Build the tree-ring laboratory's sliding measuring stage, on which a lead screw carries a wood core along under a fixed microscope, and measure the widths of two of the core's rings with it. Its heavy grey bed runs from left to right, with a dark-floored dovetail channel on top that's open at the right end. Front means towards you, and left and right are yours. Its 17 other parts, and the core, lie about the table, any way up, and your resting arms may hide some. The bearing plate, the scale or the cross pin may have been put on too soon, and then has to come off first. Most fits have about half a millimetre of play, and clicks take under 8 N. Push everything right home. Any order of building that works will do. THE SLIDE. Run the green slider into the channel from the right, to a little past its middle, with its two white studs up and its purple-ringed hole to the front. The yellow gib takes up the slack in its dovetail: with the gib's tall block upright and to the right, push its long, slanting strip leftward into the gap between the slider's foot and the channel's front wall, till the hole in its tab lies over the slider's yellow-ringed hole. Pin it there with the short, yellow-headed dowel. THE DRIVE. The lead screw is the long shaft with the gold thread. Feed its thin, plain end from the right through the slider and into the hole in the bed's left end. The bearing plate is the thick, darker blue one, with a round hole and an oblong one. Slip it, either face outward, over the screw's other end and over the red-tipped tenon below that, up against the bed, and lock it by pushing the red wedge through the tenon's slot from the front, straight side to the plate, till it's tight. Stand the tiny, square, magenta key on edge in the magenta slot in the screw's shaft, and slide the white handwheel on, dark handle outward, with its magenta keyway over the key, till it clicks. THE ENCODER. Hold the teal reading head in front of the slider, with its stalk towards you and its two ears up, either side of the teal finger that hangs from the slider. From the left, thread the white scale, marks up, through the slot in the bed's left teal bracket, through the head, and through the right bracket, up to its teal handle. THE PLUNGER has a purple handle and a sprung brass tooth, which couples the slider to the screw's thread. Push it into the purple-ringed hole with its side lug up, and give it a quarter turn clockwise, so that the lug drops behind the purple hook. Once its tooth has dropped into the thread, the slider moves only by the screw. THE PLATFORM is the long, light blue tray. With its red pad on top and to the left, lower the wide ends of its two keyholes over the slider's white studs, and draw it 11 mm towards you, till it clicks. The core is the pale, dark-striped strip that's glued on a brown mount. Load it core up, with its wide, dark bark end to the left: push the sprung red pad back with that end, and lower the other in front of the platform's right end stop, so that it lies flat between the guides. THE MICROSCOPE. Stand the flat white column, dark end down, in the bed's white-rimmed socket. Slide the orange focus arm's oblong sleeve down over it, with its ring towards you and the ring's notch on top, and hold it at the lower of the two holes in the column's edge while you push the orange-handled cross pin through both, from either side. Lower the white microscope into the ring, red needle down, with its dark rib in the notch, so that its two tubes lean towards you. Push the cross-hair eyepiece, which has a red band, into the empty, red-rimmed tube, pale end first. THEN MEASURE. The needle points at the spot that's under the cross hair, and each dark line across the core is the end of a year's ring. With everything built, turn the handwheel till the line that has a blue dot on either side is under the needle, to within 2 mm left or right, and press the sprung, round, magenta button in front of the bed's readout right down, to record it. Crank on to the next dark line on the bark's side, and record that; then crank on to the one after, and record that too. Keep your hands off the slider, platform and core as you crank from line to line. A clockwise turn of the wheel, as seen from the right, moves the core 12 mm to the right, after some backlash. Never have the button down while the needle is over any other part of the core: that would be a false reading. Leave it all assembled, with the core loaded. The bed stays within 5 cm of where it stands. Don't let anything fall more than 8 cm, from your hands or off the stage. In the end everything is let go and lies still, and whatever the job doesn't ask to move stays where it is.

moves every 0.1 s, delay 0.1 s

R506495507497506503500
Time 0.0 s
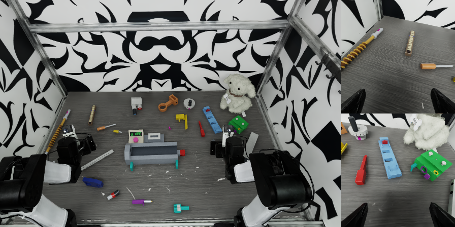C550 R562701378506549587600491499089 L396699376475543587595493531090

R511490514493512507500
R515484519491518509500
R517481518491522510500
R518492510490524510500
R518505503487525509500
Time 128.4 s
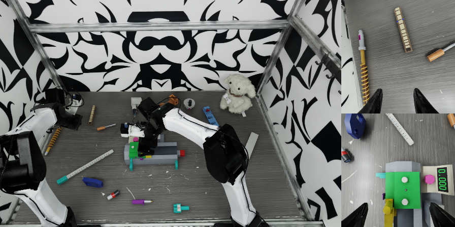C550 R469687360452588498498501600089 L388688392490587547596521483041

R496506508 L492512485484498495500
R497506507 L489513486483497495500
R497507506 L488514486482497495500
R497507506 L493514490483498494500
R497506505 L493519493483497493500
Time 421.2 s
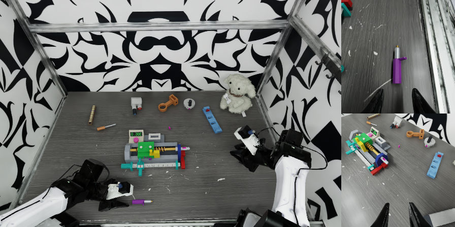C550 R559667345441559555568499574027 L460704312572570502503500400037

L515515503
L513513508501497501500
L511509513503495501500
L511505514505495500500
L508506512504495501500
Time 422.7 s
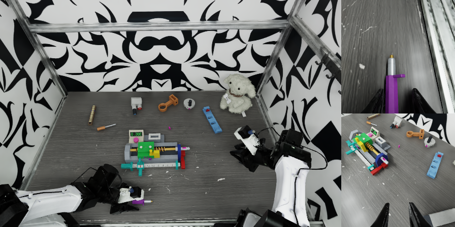C550 R559667345441559555568499574027 L468713311572569499499499400037

L499501506501497502500
L499501504
L500500502
hold
hold
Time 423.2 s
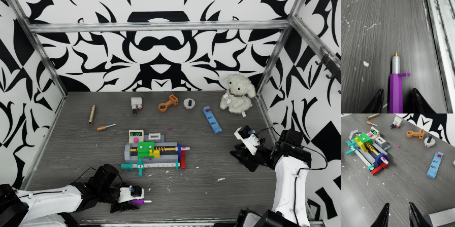C550 R559667345441559555568499574027 L468713312571571502503500400037

hold
L501499501500500500469
L501499501500500499469
L501499501500500499485
L501499501500500499492
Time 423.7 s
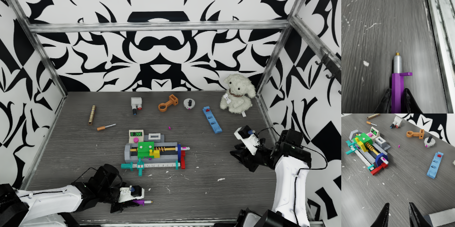C550 R559667345441559555568499574027 L468714312571571502503500400015

L501499501500500499492
L501499500500500499492
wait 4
L501487500
L501475500500499500490
L503467502498494501490
L504469502495488503490
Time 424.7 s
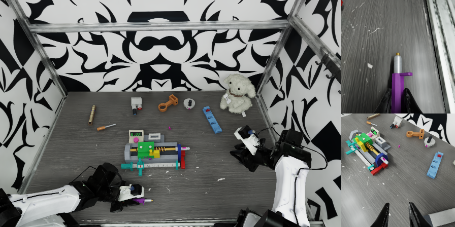C550 R559667345441559555568499574027 L469709313572569504504502400015

L501480500491482506490
L498487500488476508490
L497493505489472507490
L497496509490470506490
L496502512491469504490
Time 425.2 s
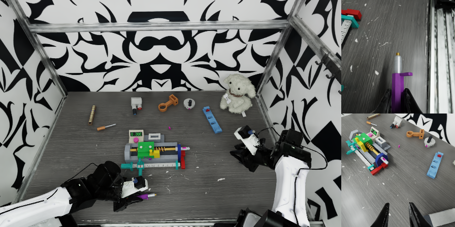C550 R559667345441559555568499574027 L472699312569571511522494403015

L497504514492468502490
L498503516494468500490
L499502517496468498490
L499503516496468496490
L498503516496468495490
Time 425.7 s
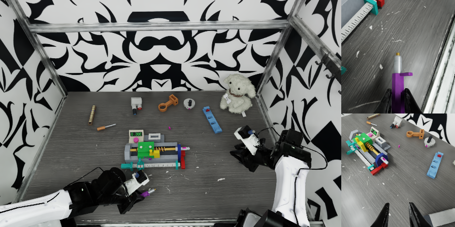C550 R559667345441559555568499574027 L473700314562574524551484416015

L497504515496468493490
L496503515497468492490
L496501514498469491490
L496499514498469490490
L496497514498469488490
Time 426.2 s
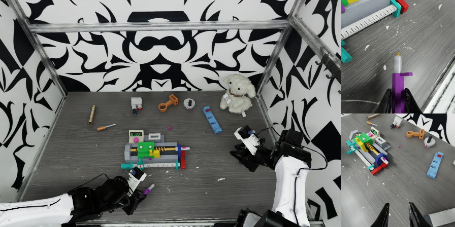C550 R559667345441559555568499574027 L474701315559572537572475435015

L495497514498470487490
L494496513499470486490
L494495513499471485490
L495495515499472484490
L495495519499472483490
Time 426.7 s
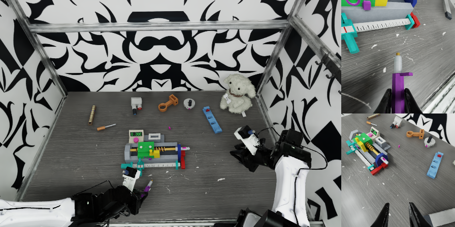C550 R559667345441559555568499574027 L476700316556565551583458463015

L495497528499472483490
L496498534499473483490
L496498537500475483490
L495497537501478483490
L496495527502483486490
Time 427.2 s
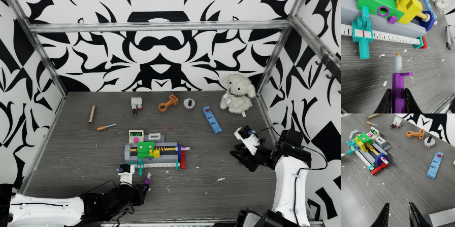C550 R559667345441559555568499574027 L477701324551559563580441489015

L496494523503486488490
L495494520503489490490
L492497521503489493490
L491498517502491495490
L493499514502493497490
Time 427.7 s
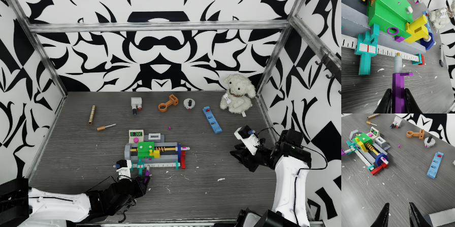C550 R559667345441559555568499574027 L478701331550553569573432499015

L493499513502495498490
L493500513502496499490
L494500513502497500490
L496499509502498500490
L497499506
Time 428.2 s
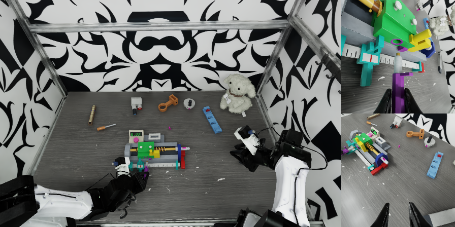C550 R559667345441559555568499574027 L476701335548551571570429503015

L497498504503499501490
L497498504503499501490
L496499505503498502490
L496500504502498502490
L496500503502498502490
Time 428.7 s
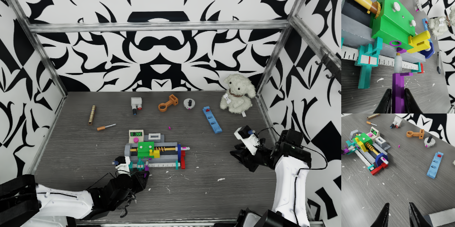C550 R559667345441559555568499574027 L477700336549550571570428502015

L496500503
L496500502
L497500501
L498501500
hold
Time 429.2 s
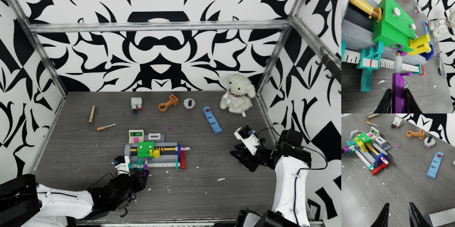C550 R559667345441559555568499574027 L476700337547549573571429502015

hold
hold
hold
L499502499
hold
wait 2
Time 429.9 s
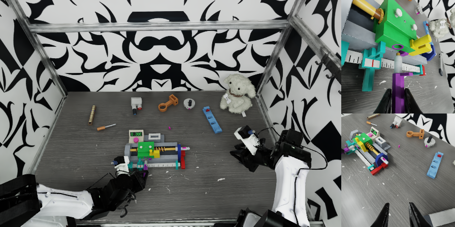C550 R559667345441559555568499574027 L476700337547549573571430502015

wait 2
L500500501
L500500503
L500500505
L501500505500500499490
L502500503
L504498501
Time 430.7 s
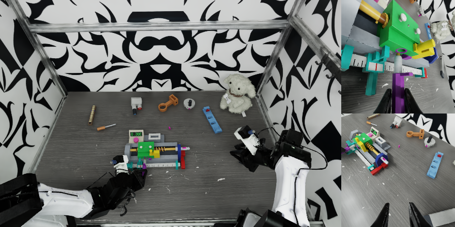C550 R559667345441559555568499574027 L474701338545550574571430504015

L504497500
L504498500
L504498500
L503498500
L502498500
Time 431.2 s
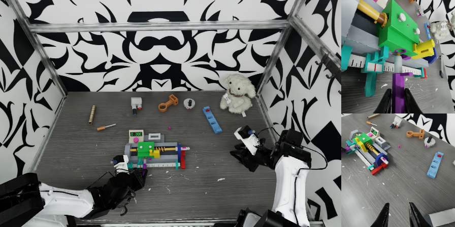C550 R559667345441559555568499574027 L475701338546549574571429503015

L502498500
hold
L501498501
hold
L501498501
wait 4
L502498500
L502497500
L501498500
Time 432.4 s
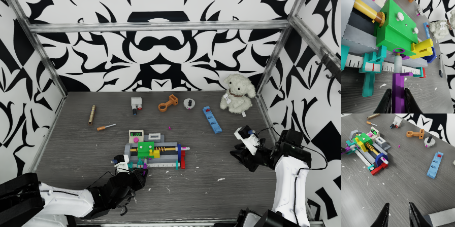C550 R559667345441559555568499574027 L475700338547549574570429503015

hold
hold
hold
hold
hold
hold
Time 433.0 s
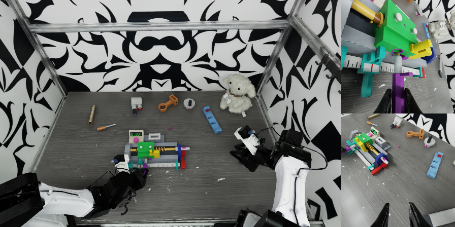C550 R559667345441559555568499574027 L476700339547549573570429503015

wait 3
L499500501
L499500502
L499500503
L499500503
L499500504
L500500504
L500500505
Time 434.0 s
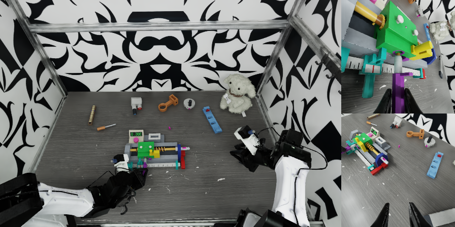C550 R559667345441559555568499574027 L475700339546549574570429503015

L501500506
L502500507
L502500507
L502501507
L502501507
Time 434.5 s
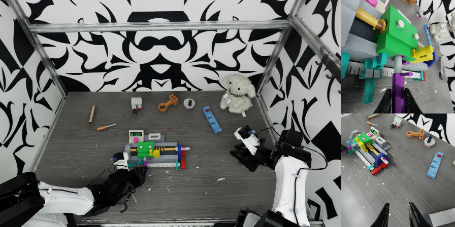C550 R559667345441559555568499574027 L475700341546550574570429504015

L502500507
L501500505
L501500504
L501500504
L501500504
L501500504
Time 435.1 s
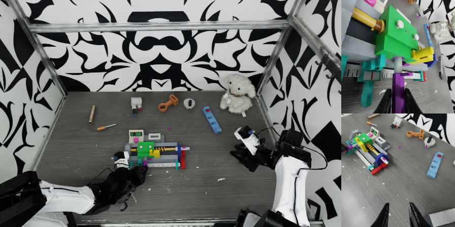C550 R559667345441559555568499574027 L475700342547550573570429503015

L500500503
hold
hold
L500500502
L499499503
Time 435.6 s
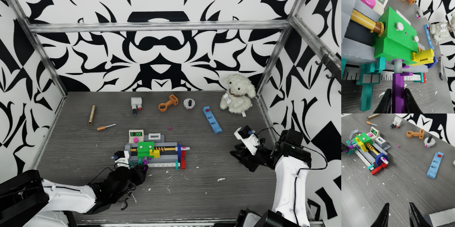C550 R559667345441559555568499574027 L475700343547549573570429503015

L499499505500499500490
L499499506
L499499507
L499499507
L499499507
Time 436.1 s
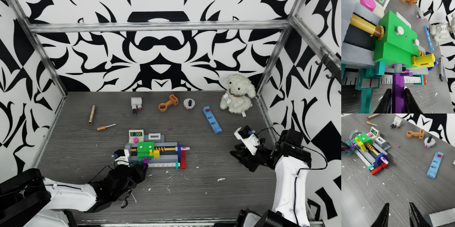C550 R559667345441559555568499574027 L475700344547549573570429503015

L499499507
L499499507
L499499506501499500490
L499499506
L499499507
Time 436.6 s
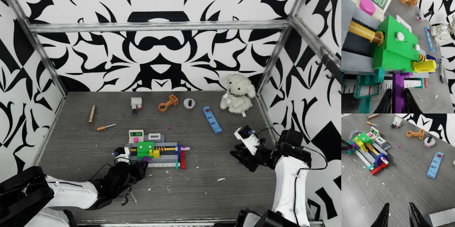C550 R559667345441559555568499574027 L475700346546550573570429504015

L499499506
L499499504
L499498503
L499499503
L499498503
L499499503
L499498503
L499498503
L499499503
L499499503
L499498503
L499498503
L499499503
L500499502501499508490
L501500501500500516490
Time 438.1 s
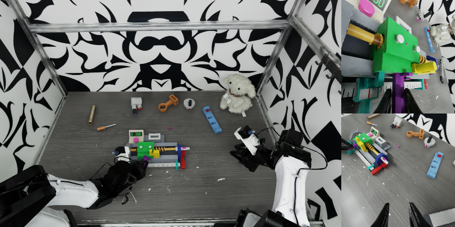C550 R559667345441559555568499574027 L475700347546549573571429503015

L500500502500500523490
L499501501499500527490
L497502500500500529490
L495502500500500530490
L495502500500500530490
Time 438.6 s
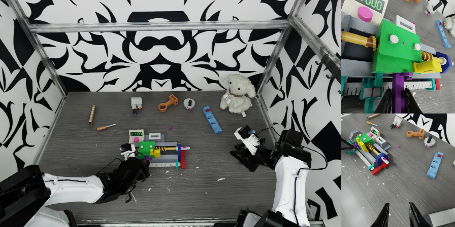C550 R559667345441559555568499574027 L475700348532561573587450503015

L495502499500500530490
L494502499500500530490
L494502499500500530490
L494502499500500530490
L494502499500500530490
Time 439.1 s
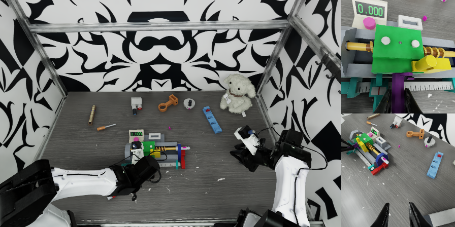C550 R559667345441559555568499574027 L475700348509569572599483504015

L493502499500501530490
L493502499500501530490
L493501499500501530490
L492501499500500530490
L492501499501500530490
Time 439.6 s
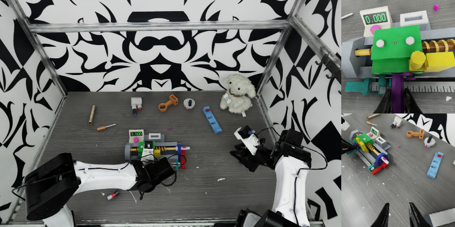C550 R559667345441559555568499574027 L475700348485569571598519503015

L492501499501500530490
L492501499501500530490
L492500499500500530490
L491500499500500530490
L491500499501500530490
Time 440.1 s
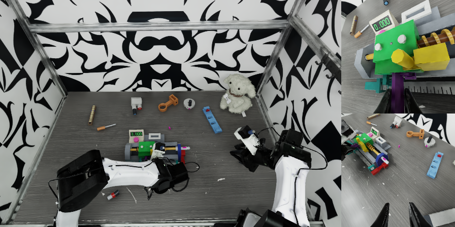C550 R559667345441559555568499574027 L474700348462560570586552502015

L491500498501500530490
L491499499501501531490
L491499499501501523490
L491499499501501516490
L491500499501502511490
